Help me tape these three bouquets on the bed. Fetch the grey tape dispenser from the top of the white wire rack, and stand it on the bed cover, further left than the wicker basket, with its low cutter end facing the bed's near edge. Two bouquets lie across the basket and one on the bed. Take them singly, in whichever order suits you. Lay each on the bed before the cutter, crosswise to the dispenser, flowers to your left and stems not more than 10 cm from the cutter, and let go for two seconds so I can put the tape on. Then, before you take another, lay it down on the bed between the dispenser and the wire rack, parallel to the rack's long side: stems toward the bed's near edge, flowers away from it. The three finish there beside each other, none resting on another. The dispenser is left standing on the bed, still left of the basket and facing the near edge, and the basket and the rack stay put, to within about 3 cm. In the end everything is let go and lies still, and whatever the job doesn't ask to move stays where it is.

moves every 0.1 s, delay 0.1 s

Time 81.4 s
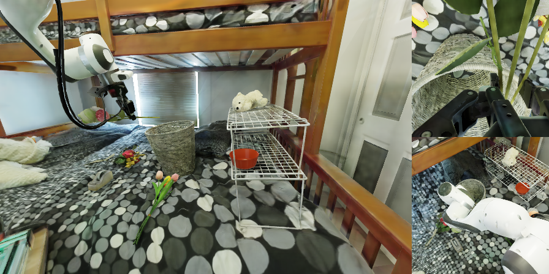C517 R416537448520594526428497569028e404441316

R475509460498516497490
R471513458497518497490
R479510464497514497490
R478512465498514497490
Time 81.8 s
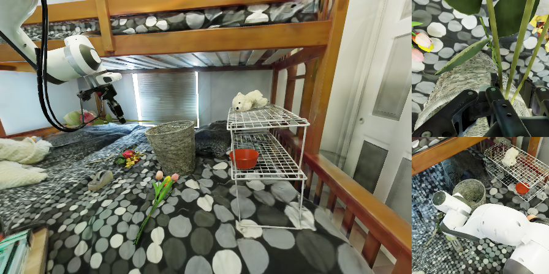C517 R406540441523595522437497578028e401440314

R479515465498515497490
R475519462498517497490
R482515467498514497490
R481517468498514496490
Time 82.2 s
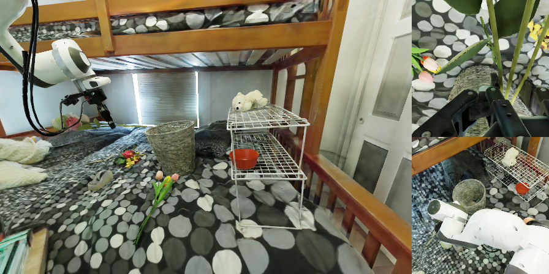C517 R397545436524595518447497585028e399439313

R481520468499515496490
R478526467498517496490
R484521472498513497490
R483525474498513497490
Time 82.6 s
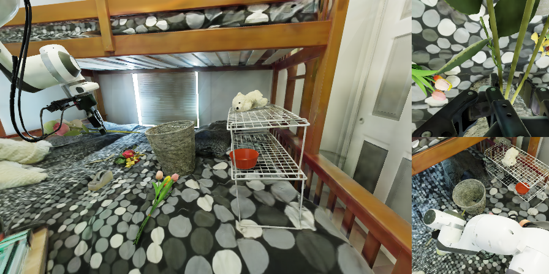C517 R389550430526596515458498591028e397439313

R483529476499514497490
R480535475498516497490
R485528478498513497490
R484529479498513497490
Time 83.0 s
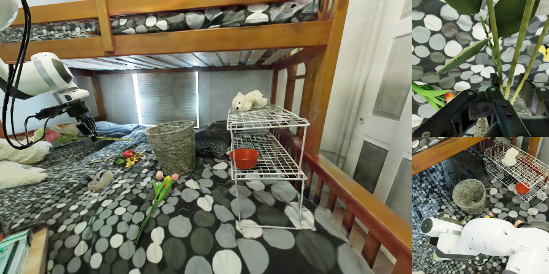C517 R382557425526596511468498595028e396440316

R483530479499514497490
R480534477499516497490
R485527480499512496490
R484529479498512496490
